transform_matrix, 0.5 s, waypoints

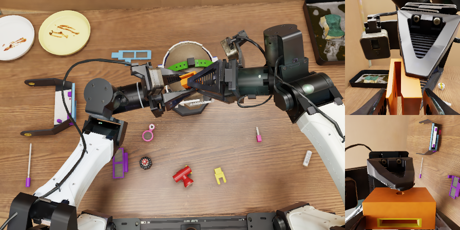R 297 -12 325, 12 93 -33, 9 -35 -93, 52. L 304 6 318, 17 -98 11, -98 -17 -6, 34. Camera 36 34 888, 33 1 -94, -3 -100 -3
right matrix: 0.988 0.092 0.122 0.297 -0.083 -0.346 0.934 -0.012 0.128 -0.934 -0.335 0.325; gripper: 0.052
left matrix: -0.078 -0.983 0.166 0.304 0.096 -0.173 -0.980 0.006 0.992 -0.060 0.108 0.318; gripper: 0.034

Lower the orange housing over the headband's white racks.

right matrix: 0.988 0.098 0.119 0.296 -0.078 -0.347 0.935 -0.012 0.132 -0.933 -0.335 0.325; gripper: 0.011
left matrix: -0.068 -0.984 0.165 0.297 0.092 -0.171 -0.981 0.045 0.993 -0.052 0.102 0.312; gripper: 0.035
